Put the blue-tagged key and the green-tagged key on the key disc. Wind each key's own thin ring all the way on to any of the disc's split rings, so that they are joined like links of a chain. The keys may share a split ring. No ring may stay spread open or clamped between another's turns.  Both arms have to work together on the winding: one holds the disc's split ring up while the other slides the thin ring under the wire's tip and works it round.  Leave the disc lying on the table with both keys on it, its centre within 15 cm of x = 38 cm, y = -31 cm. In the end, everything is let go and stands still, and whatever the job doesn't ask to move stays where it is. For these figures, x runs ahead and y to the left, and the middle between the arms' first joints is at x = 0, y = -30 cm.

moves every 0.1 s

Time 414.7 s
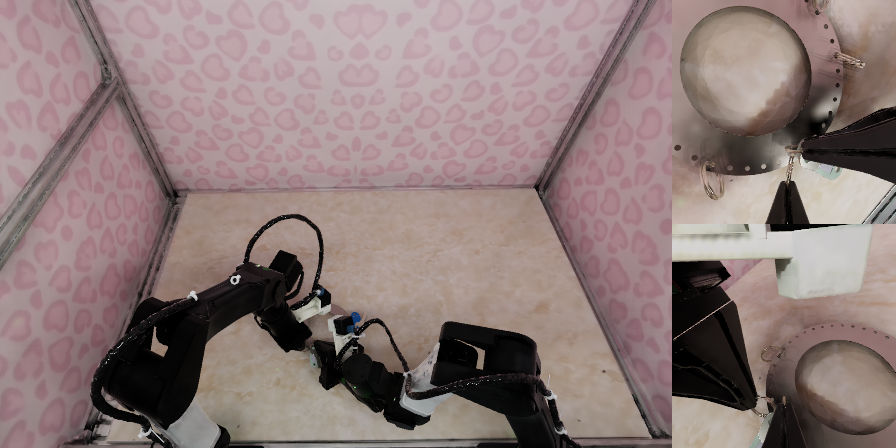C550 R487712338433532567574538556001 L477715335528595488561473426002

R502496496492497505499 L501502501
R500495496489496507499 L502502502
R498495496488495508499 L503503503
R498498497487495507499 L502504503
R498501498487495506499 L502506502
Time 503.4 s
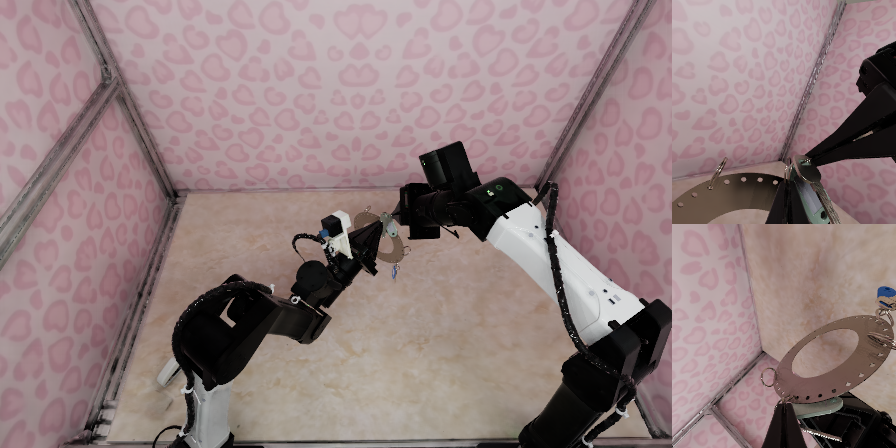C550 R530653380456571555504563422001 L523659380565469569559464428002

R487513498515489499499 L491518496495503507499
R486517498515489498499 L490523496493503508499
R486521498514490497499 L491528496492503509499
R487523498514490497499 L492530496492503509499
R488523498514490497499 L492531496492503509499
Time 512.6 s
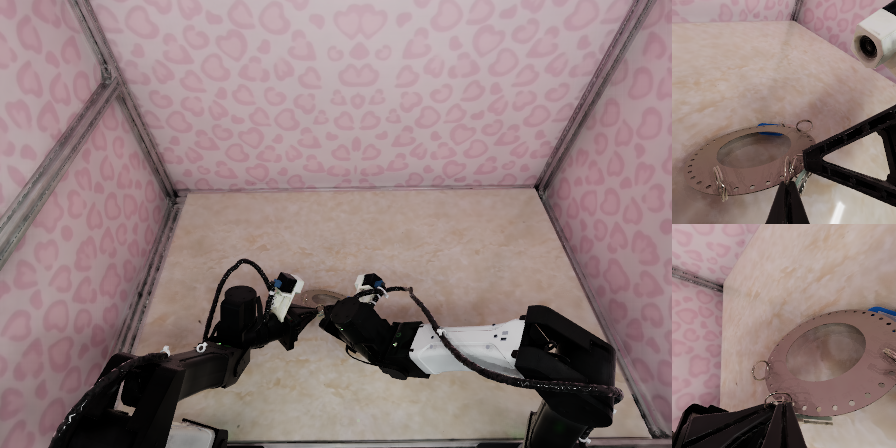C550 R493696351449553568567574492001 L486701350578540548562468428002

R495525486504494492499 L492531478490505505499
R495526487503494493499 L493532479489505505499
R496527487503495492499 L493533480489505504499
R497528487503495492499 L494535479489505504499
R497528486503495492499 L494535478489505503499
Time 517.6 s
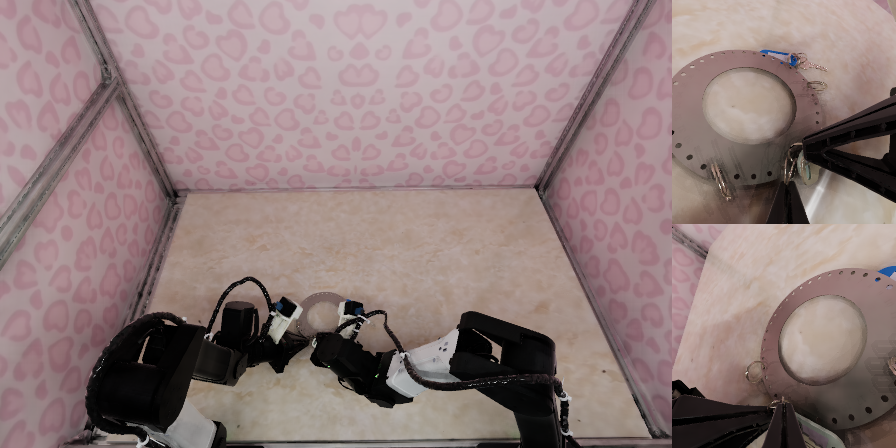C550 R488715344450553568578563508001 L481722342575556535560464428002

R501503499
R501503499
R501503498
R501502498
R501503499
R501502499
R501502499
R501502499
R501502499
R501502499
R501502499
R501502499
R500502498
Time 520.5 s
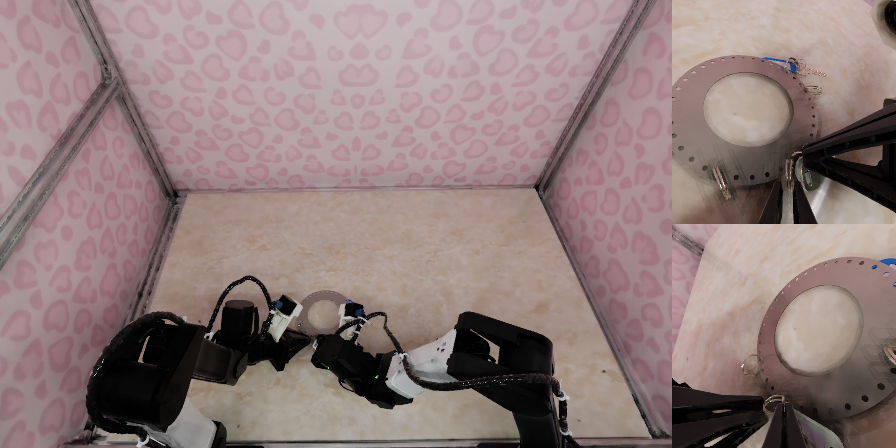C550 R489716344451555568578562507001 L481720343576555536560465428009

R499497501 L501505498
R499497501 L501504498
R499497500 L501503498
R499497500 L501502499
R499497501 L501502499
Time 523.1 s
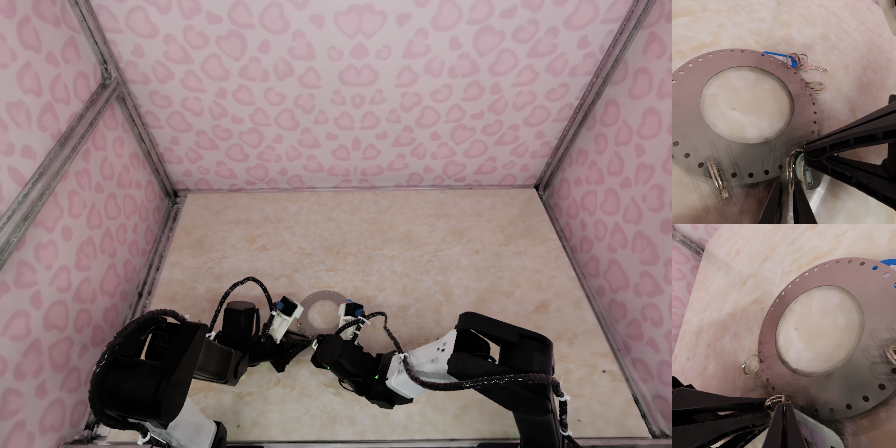C550 R489716344450554568578562507001 L481722342575556535560464429010

L501500500493504510505
L501499501489506514500
L499500499487507517500
L497503494484508518500
L496506489483508519500
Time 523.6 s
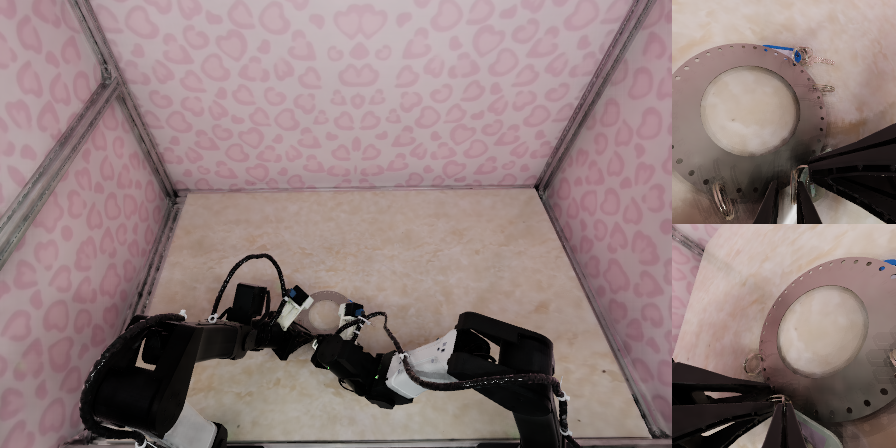C550 R489716344450554568578562507001 L482720345568570524560466427013

L495506488482508520500
L495507486481508520500
L494508485481508520500
L493506485481508520500
L492505485481508520500
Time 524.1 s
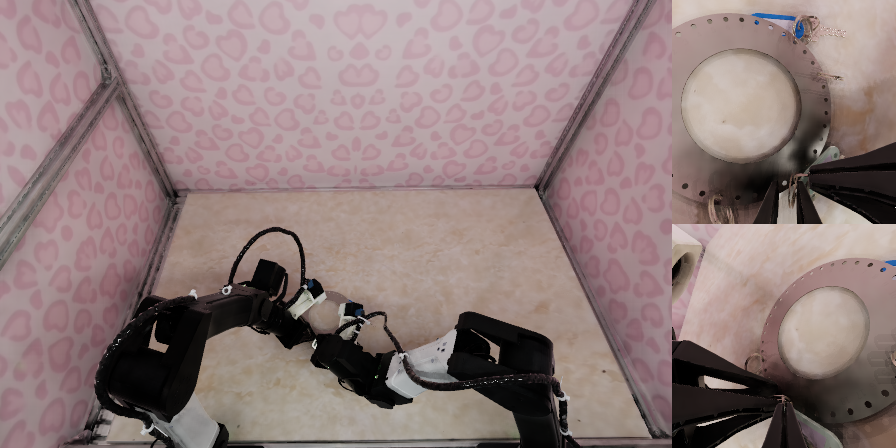C550 R488716344450554568578562507001 L483720345553585504559466427013

L491504485481508521500
L490504485482508521500
L489504485482508522500
L488503484482508522500
L487502484481508522500
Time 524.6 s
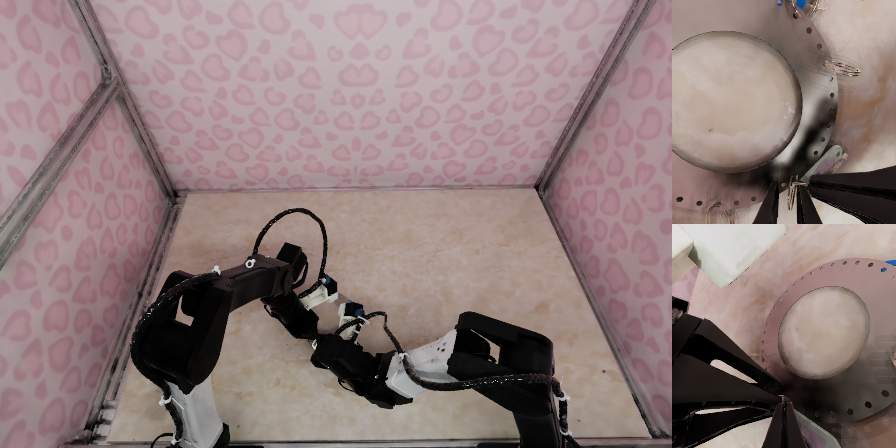C550 R488716344450554568578562507001 L483721345534593485559466426013

L486502484481508523500
L486501484481508523500
L486501484486506518500
L487500485490504513500
L487500487493502508500
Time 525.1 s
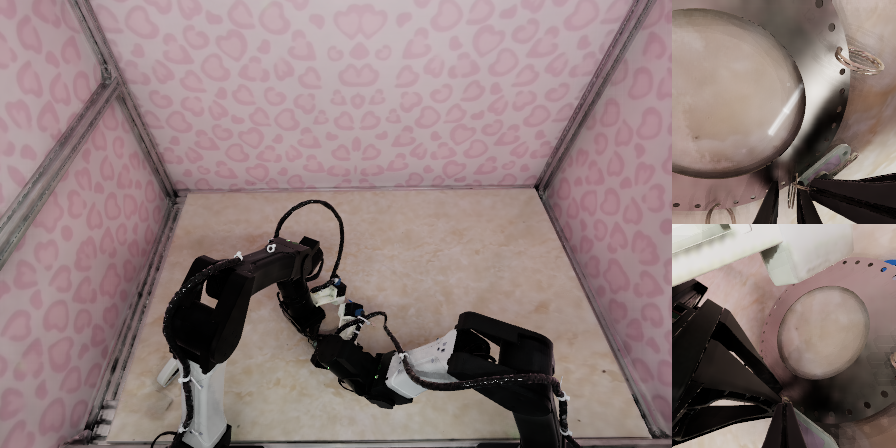C550 R488716344450554567578562507001 L482721344518594472559467426014

L489500487493501507500
L490500488494501506500
L490500488494501506500
L492500489494501505500
L494500490495501504500
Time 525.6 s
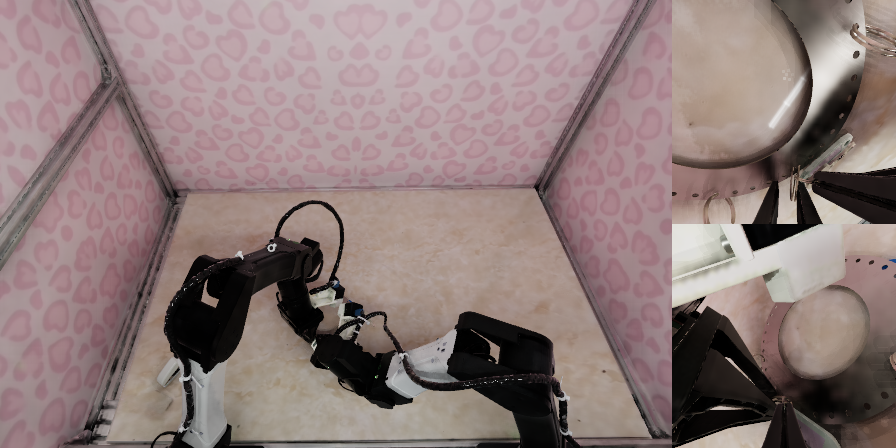C550 R488716344450554567578563507001 L480721343514594469560467427014

L496500493496501502500
L498500495
R502501500 L501499498
R502501500 L503497501
R502501500 L504497502
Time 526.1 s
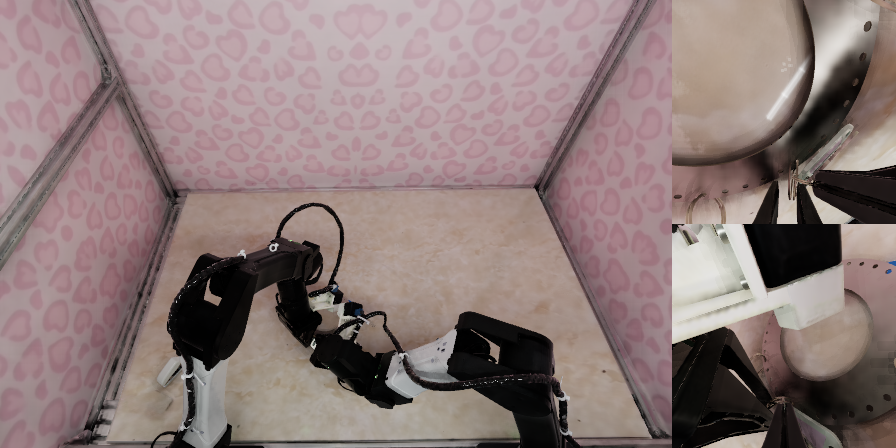C550 R488715344450554568577563507001 L479721341510593465560466427014

R502501500 L504497502
R502501500 L503497502
R502501500 L503497502
R502501500 L503497502
R501501499 L503497502
R501501499 L503497502
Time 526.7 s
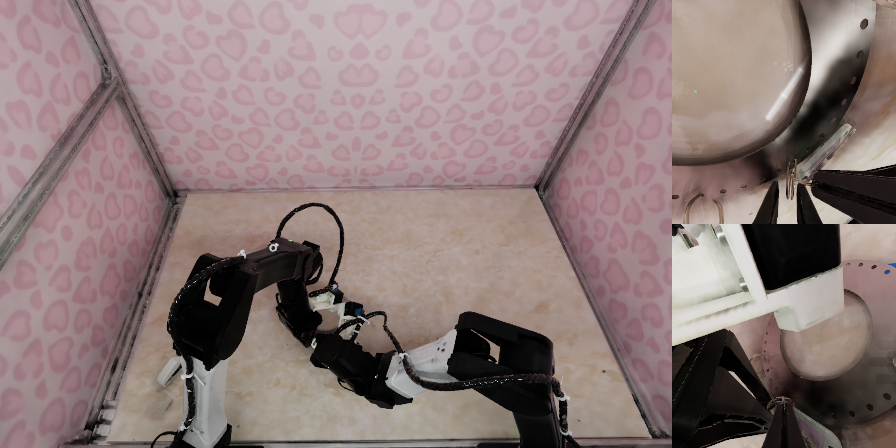C550 R488715344450554568577563507001 L479721341511593465560466428014

R501501499 L502497502
R501502499 L502498502
R501502499 L502498502
R501502499 L501498502
R501502499
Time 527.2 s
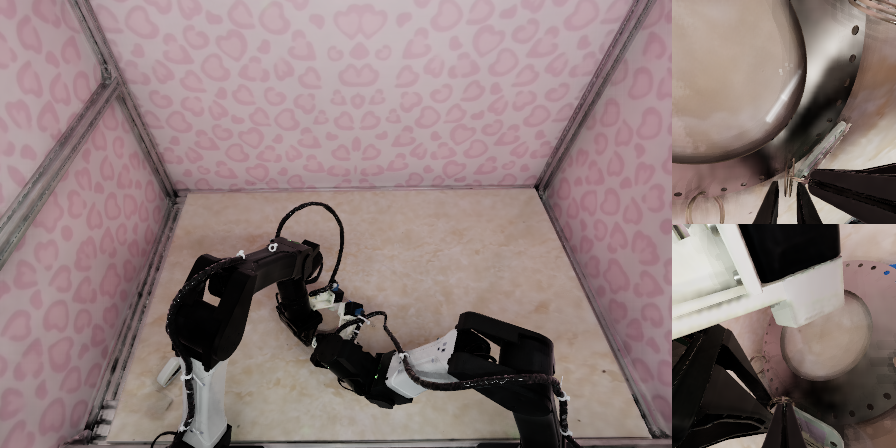C550 R488715344450554568577563507001 L479721341512593466560466427014

R501502499
R501502499
R501502499
R501502499 L500500500500500501495
R501502499 L500500500500500501495
R501502499 L500500500500499501494
R501502499 L499500501500499501495
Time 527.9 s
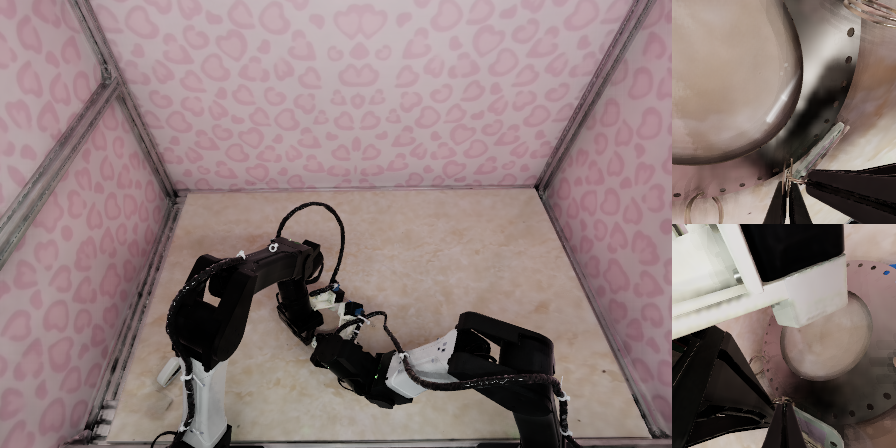C550 R488715344450554568577563507001 L480721341512593466559466427003

R501502499
hold
R501502499
R501502499
L499500501500500500505
R501502499
R501502499
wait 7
R501499500499500500499 L500498500504498496500
R501496501498500501499 L501496500508495491500
R501493501497501502499 L501494500512493486500
R501491502497502503499 L502493501513491483500
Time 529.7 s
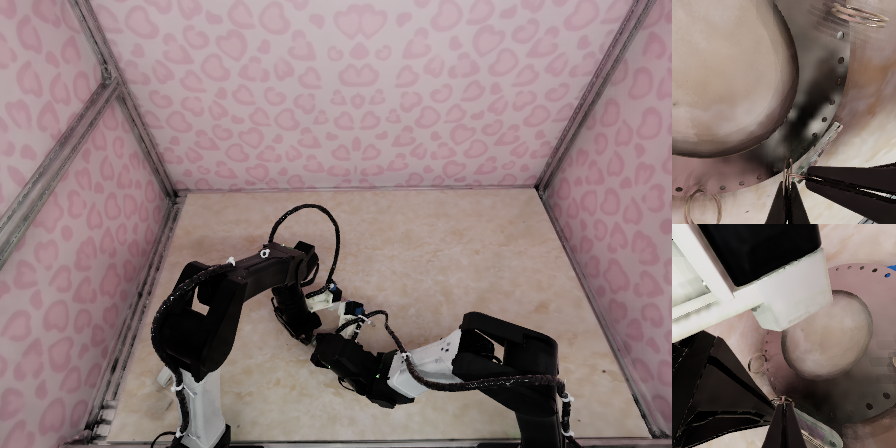C550 R488713344449553567577564508001 L480719341520595474559468426002

R502492503497503503499 L503493503513491482500
R503494504496504502499 L504495503513491481500
R504495504496504502499 L505495504513491481500
R503494504496504503499 L505494505513491481500
R503493504496505503499 L506493506514491481500
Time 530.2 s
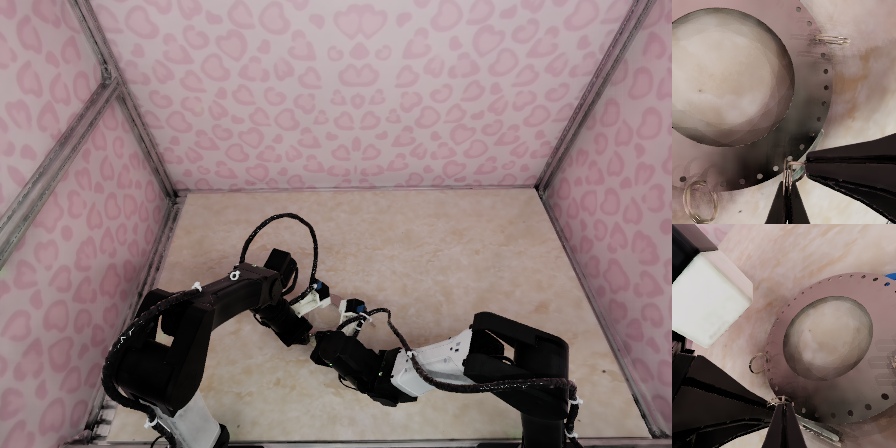C550 R488710343447553566575566506001 L480717340540591492560467427002

R503492505496505503499 L506493506514491480500
R504492506496505503499 L506493507514491480500
R504492507496505503499 L506492508514491480500
R504491508496506503499 L506491509515491480500
R504490509496506503499 L506490510516491480500
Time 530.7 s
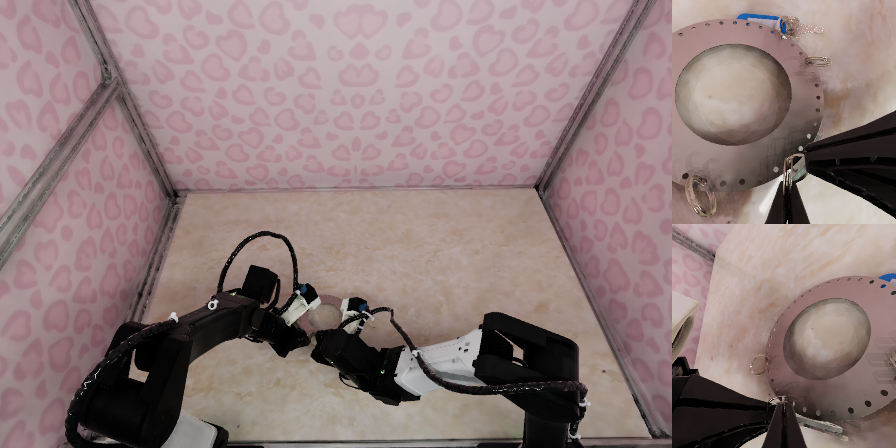C550 R488708342447554565573568503001 L481716339558581509560465428002

R503492510497506503499 L505491511513493485500
R503493510498506503499 L504492512509496490500
R502494511498506503499 L503493512506497493500
R502495510499505502499 L503494510505498494500
R501495509499505502499 L502494509505498495500
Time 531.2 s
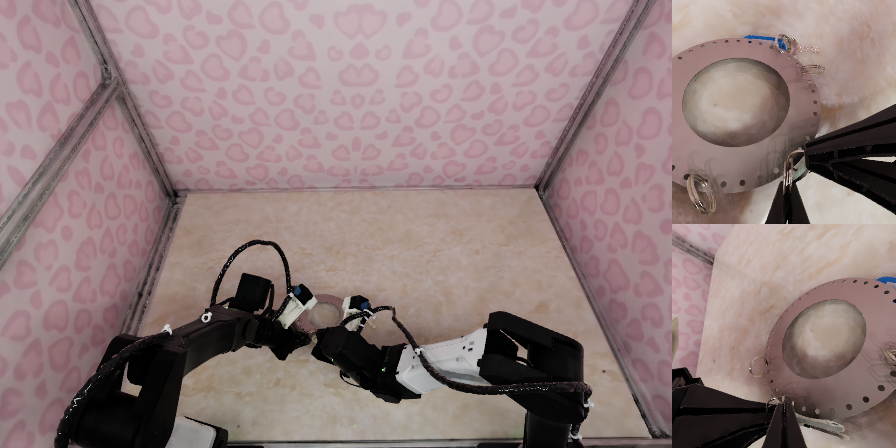C550 R489707343447555565573569501001 L482715340563576516560464429002

R501496508499504502499 L502495509505498495500
R501496507499504502499 L502495508505499496500
R501497506499503502499 L502496507504499497500
R501498504 L502496505503500498500
R500498502 L501497503
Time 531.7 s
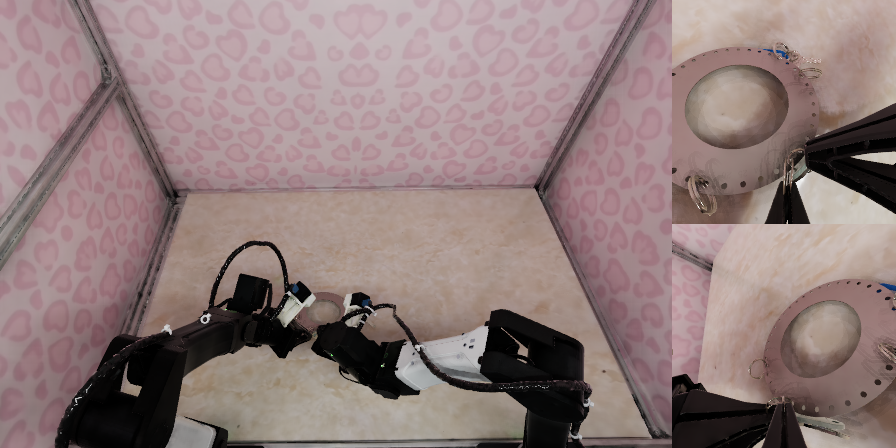C550 R489706345449555566572570498001 L482714342566573519560465428002

L501498501
hold
hold
hold
R500496501498502502499 L502495501503498496500
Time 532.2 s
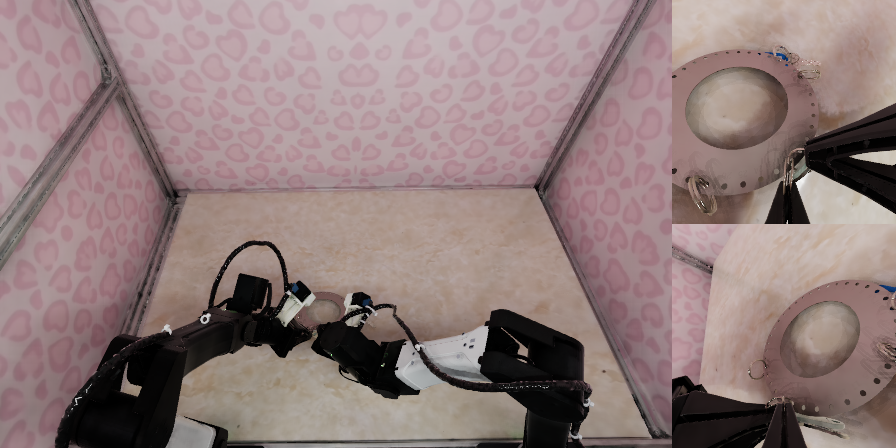C550 R489706345449555567571570497001 L482714342566572520560465428002

R502493502496504505499 L504491503506496492500
R502489504494506508499 L505488505509495488500
R503487506492507511499 L506485507510494486500
R503487507491508512499 L507484509510494486500
R503485508491509513499 L507483510511494486500
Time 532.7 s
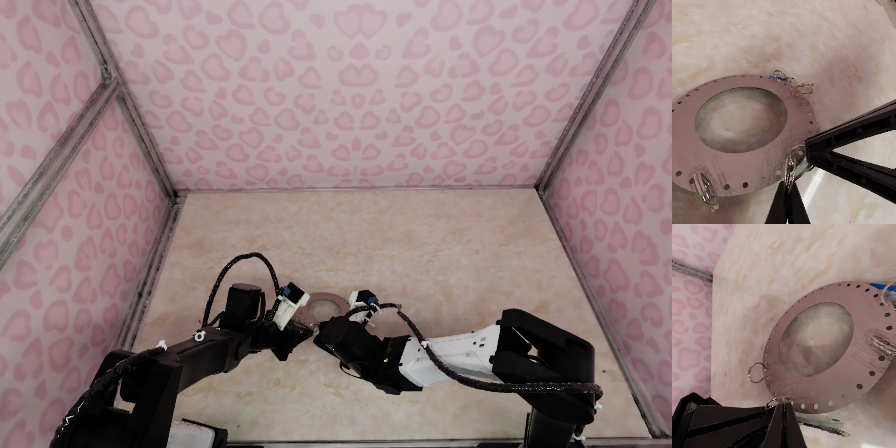C550 R491703346450556566565575487001 L483711343573560532560465428003

R502484508491509513499 L507482511511494485500
R501484508491509514499 L507481511512494485500
R500484508491508514499 L507482511511494486500
R500485509490508513499 L508483512511494486500
R500486508490508513499 L509485512511495487500
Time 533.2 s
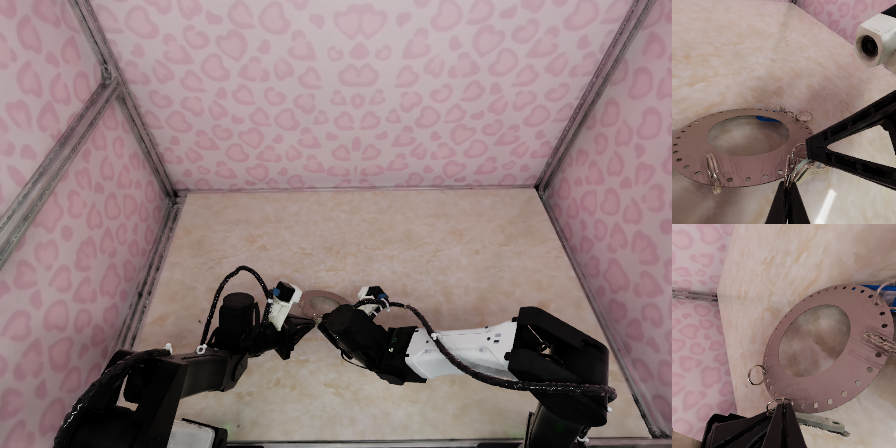C550 R493699349450556566553580471001 L485706347579542545560464429002

R500487507489508512499 L509485511511495487500
R500487506489507512499 L508484512511494488500
R499486506489507513499 L508483512512494488500
R497488504493504510499 L506485510510495491500
R495491502496502508499 L504488508508496495500
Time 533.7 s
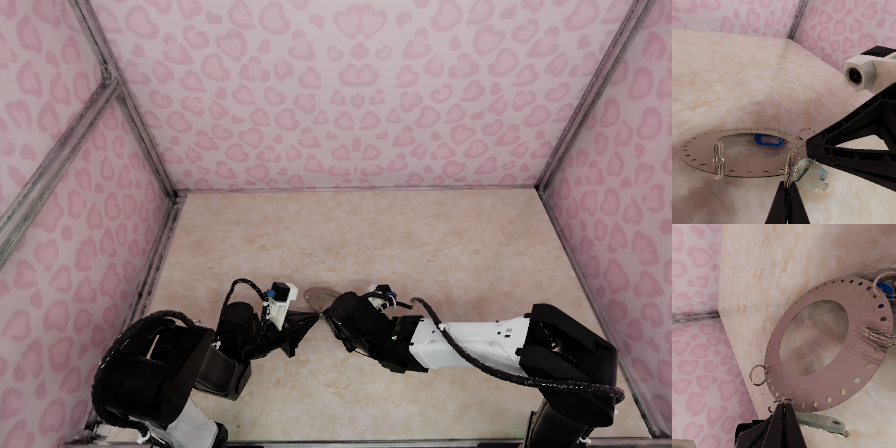C550 R495697351452559565540581457001 L487704349581527552559461429002

R493492500498500506499 L503490506506497498500
R493494499499498504499 L503493505505498499500
R493497498499497503499 L503496503504498500500
R493498498499497502499 L503497503504498500500
R493499497499497501499 L502498502503499500500
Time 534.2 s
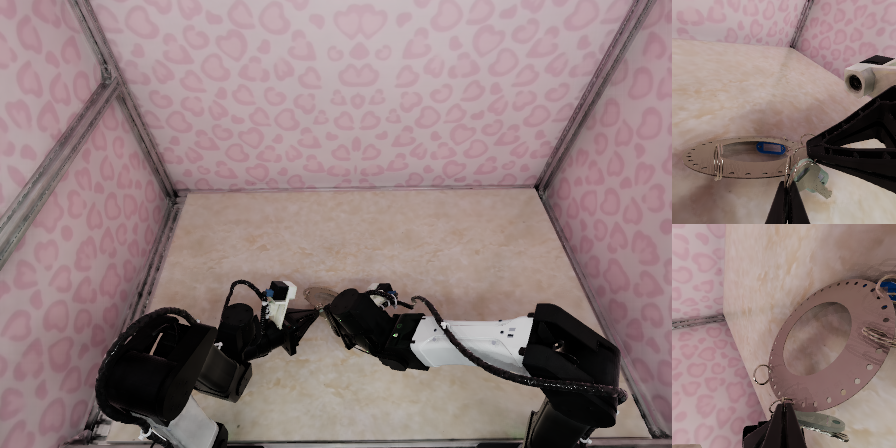C550 R495695352452558566537582455001 L487702351580524555560462430002

R494499497500497501499 L502498501
R494500497500497501499 L502499500
R496501497 L502500499
R496501497
R496501497 L502500499
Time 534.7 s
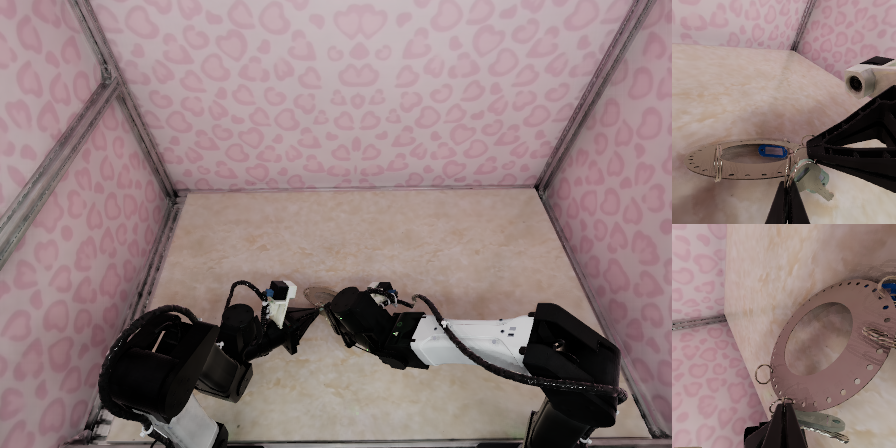C550 R495695353452558566536582455001 L488702351579523556561463430002

R496501497
R496501497
R496501497
R496500497
R496501498
R496501498
R496501498
R497501498
R497501498
R497501498
R497501498
R498500499503496499499 L501499499501501501500
R499499499507494498499 L501498499501501502500
R501497500510493497499 L501498499502501503500
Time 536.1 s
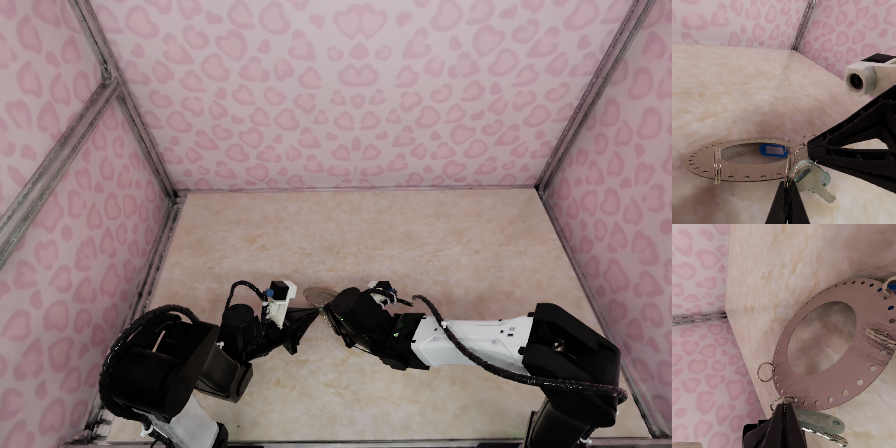C550 R495695353450556566539583459001 L487702351579524557561464430002

R502496500512493496499 L501497499502502503500
R503493501513493495499 L501495499503502503500
R505491502514494494499 L502494500504502504500
R505490503517493492499 L502493501505502504500
R506490503520493490499 L503493502506502504500
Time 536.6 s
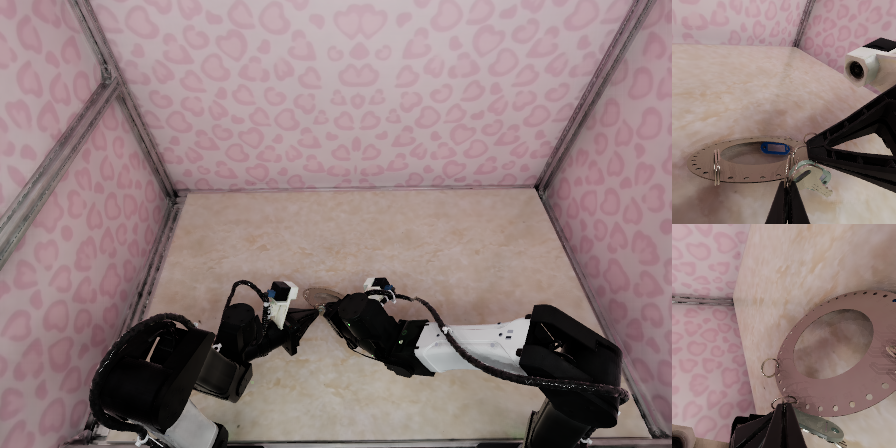C550 R494694352445550567547585476001 L487702351578526557562467429002

R506491504522493488499 L503494502506502504500
R506490504524493487499 L504494503506502505500
R506490505525494487499 L504493503506502505500
R506490505525495487499 L504494503506502505500
R506491504525495486499 L504495502506502505500
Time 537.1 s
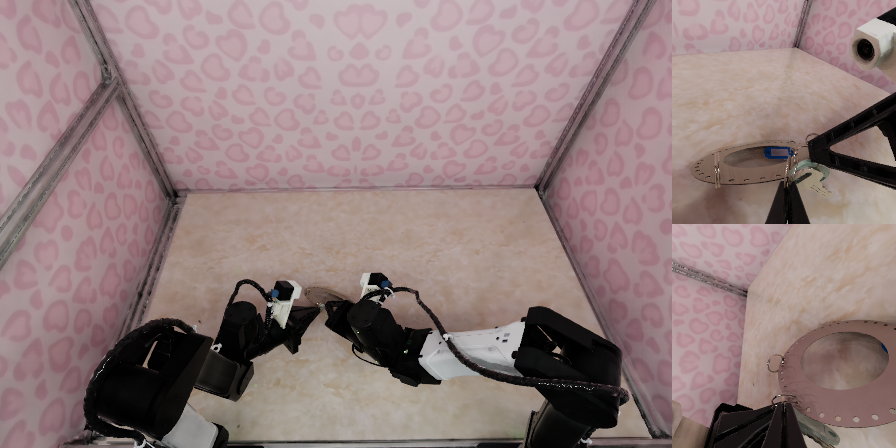C550 R495692352442540571559581504001 L488701352577526558563475427002

R505492504525496486499 L503496502505502505500
R504493504526497486499 L503497502505501505500
R504494505526497486499 L502498502504501505500
R504495504526498485499 L503499501504501506500
R504494504525498485499 L503499501504502506500
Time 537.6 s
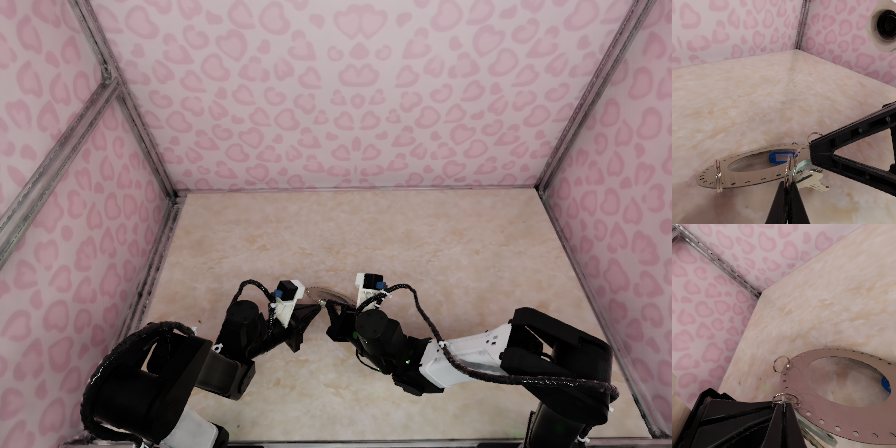C550 R495691352440528575568566530001 L488700353576526560564482426002

R505494503525499485499 L503499501504502506500
R504495503525499485499 L504500500504502506500
R504496502525500485499 L504501500503502506500
R504496502525501485499 L503501500503502506500
R504495501525501485499 L503500500503502506500
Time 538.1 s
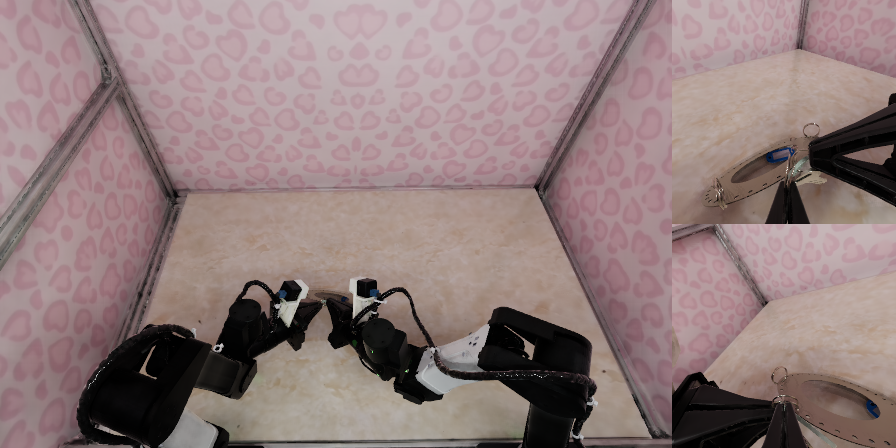C550 R495690352439516578575543550001 L489699354575526561565490425002

R504495501525501485499 L503500500504502506500
R504495501525502485499 L504500500504502506500
R504496501524502486499 L503500501503502506500
R504497501517503490499 L503501500502502505500
R504497501511503493499 L503501499501502504500
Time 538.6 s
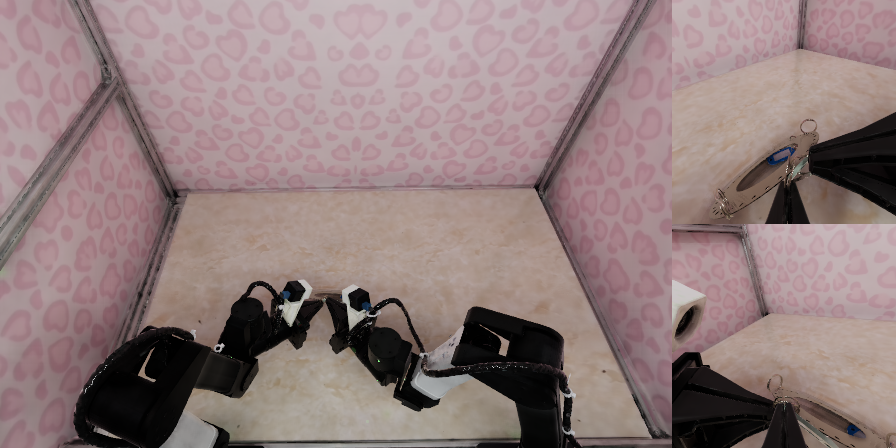C550 R494689352439504579578517560001 L490698355574526562565497424002

R504498501506504496499 L502502498500502503500
R504499501503504498499 L502503498499501503500
R504500501501503499499 L501504498498501502500
R504500501500503500499 L501504498498501502500
R503501501 L501505497497501502500
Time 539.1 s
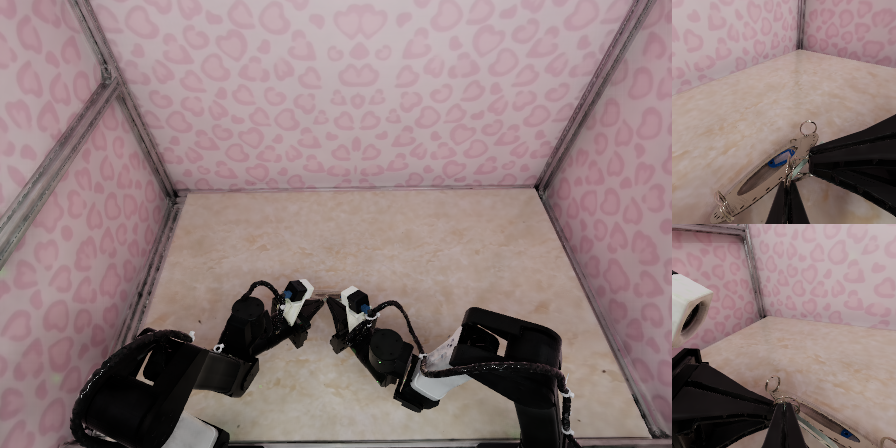C550 R495689352440503580579512560001 L490698355574526562565499424002

R503501501 L500505498
R502501502 L500505498
R502501502 L500505498
R502501502 L499504498
R502501502 L499504498
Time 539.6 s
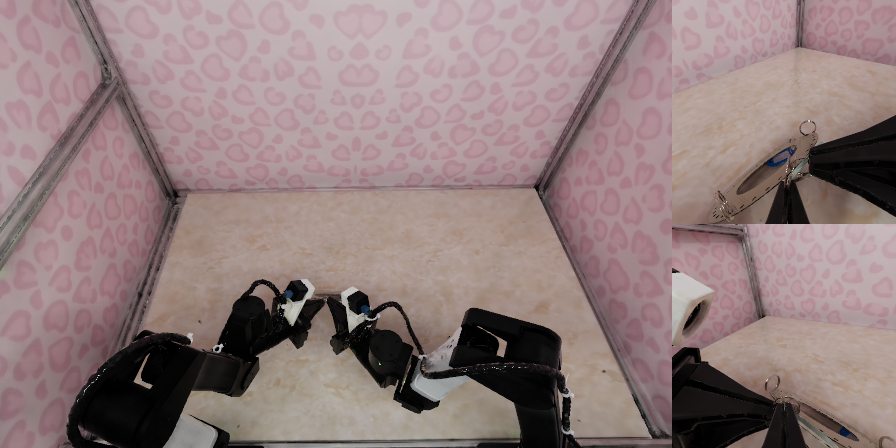C550 R495689352440503580580512559001 L490698355574527562564499423002

R501500502 L499504498
R501500502 L499504499
R501500502 L499503499
R501500502 L500503499
R501500502 L500503499
R501499502 L500503499
R501499502 L500502499
R501500502 L500502499
R501499501 L500502499
L500502499
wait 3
R502498500501500502499
R503497500501500503499
R504497499502500505499
R506496498503500507499
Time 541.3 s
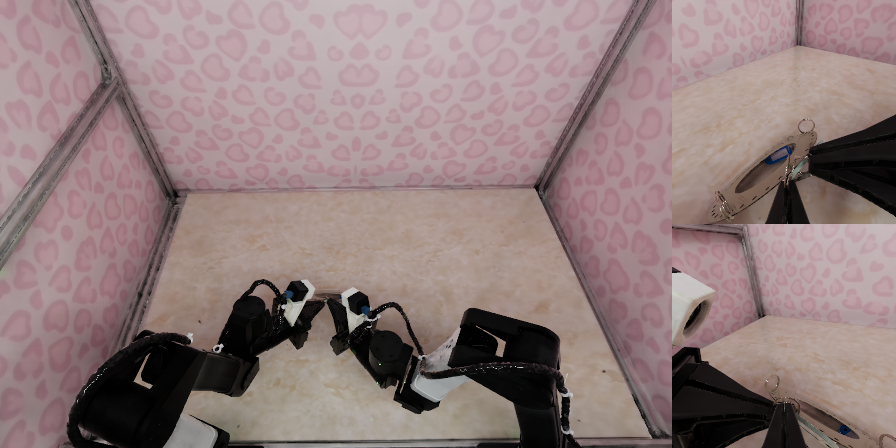C550 R495689351440502580580513559001 L490698354574528561564498423002

R506495498501500510499
R506495500499500512499
R505495501497499514499 L498500501
R505495503496499516499 L498500502
R505495503497500513499 L498500501
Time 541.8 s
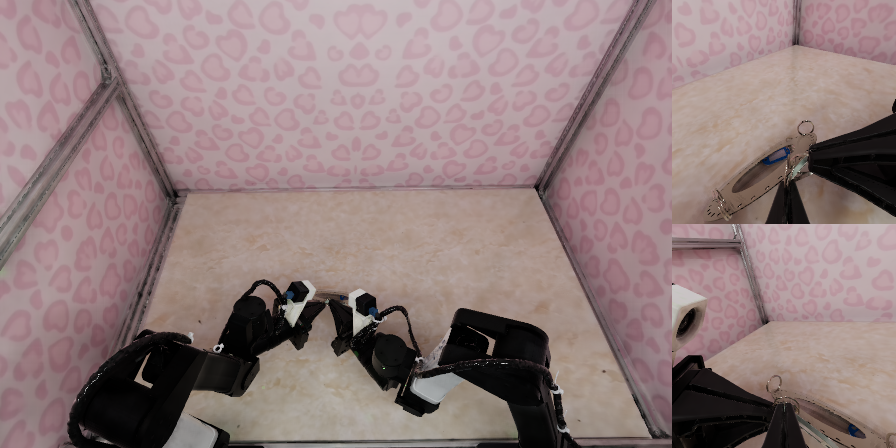C550 R496690351440498580577524559001 L491699354575528560563498422002

R505495502498500509499 L498500502
R504494502500500506499 L498500501
R504494502501500504499 L498500501
R504494502501500503499 L498500501
R504494502501500503499 L498500501
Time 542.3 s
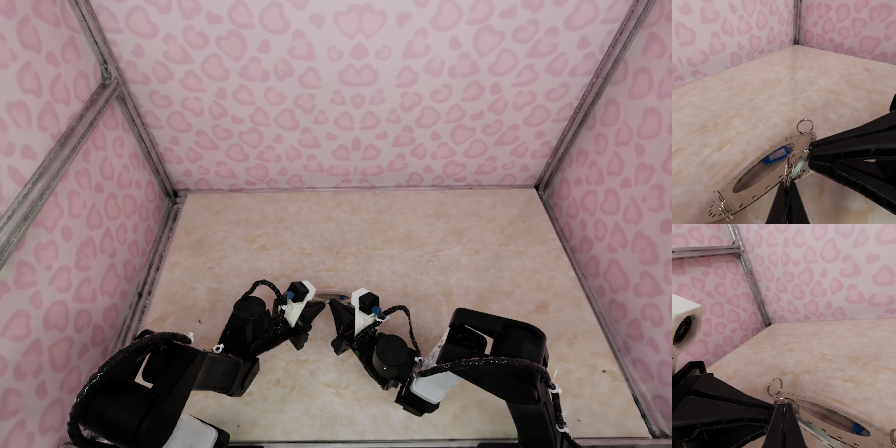C550 R496690351440497580576528559001 L491699354575528560563498423002

R504495501 L498500501
R503495501 L498499501
R503495501 L498499502
R503495501 L498499502
R502495501 L498499502
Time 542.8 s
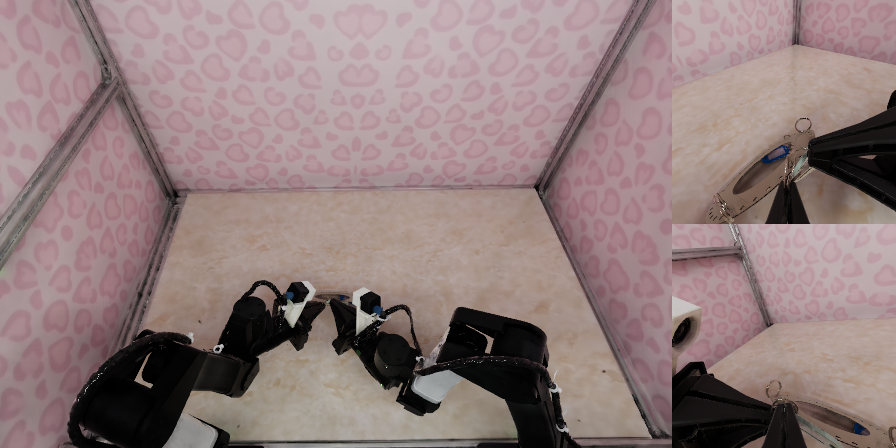C550 R497690352439497579575529559001 L491699354575528560563498422002

R502496501 L498499502
R501496500 L499499502
R501496500 L499499502
R501496500 L499499502
R501496500 L499499502
R501496500
R501496500
R501497500
R501497500
R501497500
R501497500
R501497500
R501497500
R501497500
R501497500 L499500501501500500508
R501497500
R501497500
R501497500
R501497500
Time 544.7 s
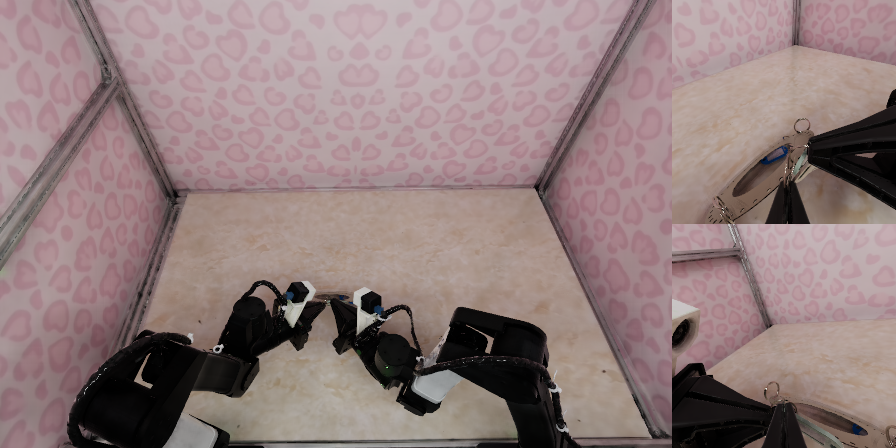C550 R497689352439496579575529559001 L491699354575528560563498422002

R501497500 L501501500495500506500
R500498500 L501502500490500512500
R500498500 L500503500485500518500
L497507500483499522500
R496505498500497498499 L495514498480499524500
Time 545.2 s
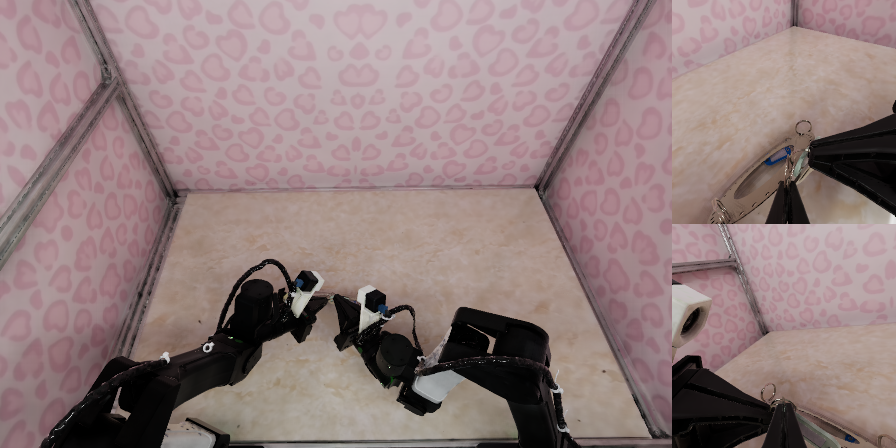C550 R499687353443493582577531556001 L492695355571543556562499422002

R494506497499496498499 L493517496479498525500
R493506496499496498499 L492517495479498526500
R493506496499496498499 L490518493478497526500
R492506495500495498499 L490519492478498527500
R492506495500496498499 L489519492478498527500
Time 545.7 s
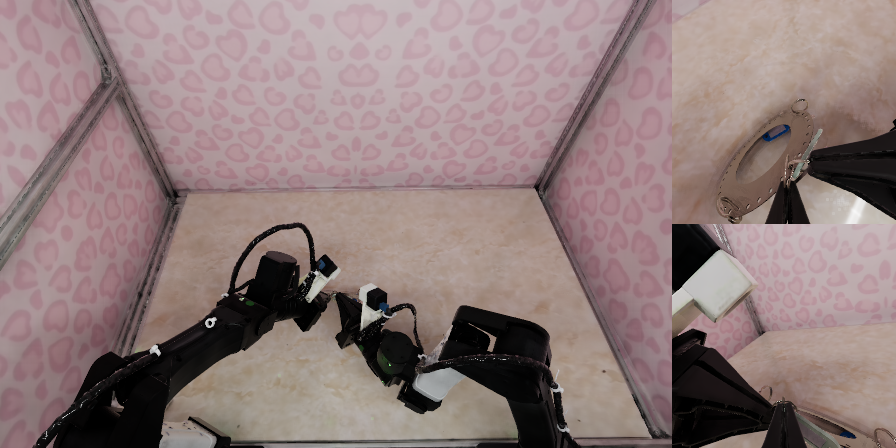C550 R500688354444495583578530554001 L493696355556571543562499422002

R492504494500495499499 L489518492483498521500
R492501494500496500499 L488516491489498514500
R493498495501496500499 L489513492494498508500
R496496496 L492510494496499506500
R498493498502499503499 L494508496497499505500
